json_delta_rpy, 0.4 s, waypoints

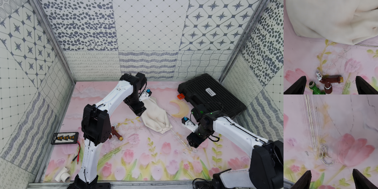R 222 -239 77, 6 2 -100, 61 -79 2, 70. L 382 88 137, 6 -4 -100, -79 -62 -2, 82. Camera -126 59 883, 64 -1 -77, -2 -100 0

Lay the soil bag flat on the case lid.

{"right": {"position": {"x": 77.7, "y": 39.8, "z": 11.0}, "rotation": {"roll": 25.6, "pitch": 7.5, "yaw": 1.5}, "grip": 0.81}, "left": {"position": {"x": -41.2, "y": 156.2, "z": -8.2}, "rotation": {"roll": 2.1, "pitch": 1.9, "yaw": -12.7}, "grip": 1.00}}
